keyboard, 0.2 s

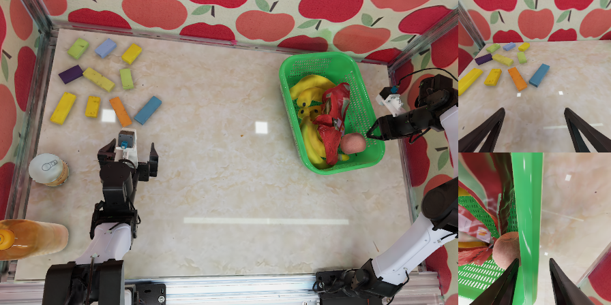R 594 766 297, -18 98 4, 96 17 21, 44. L -104 781 225, 4 46 89, 100 1 -5, 89. Camera 849, 18 95 27, 98 -19 0

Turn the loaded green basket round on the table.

R> a1 f8 s1
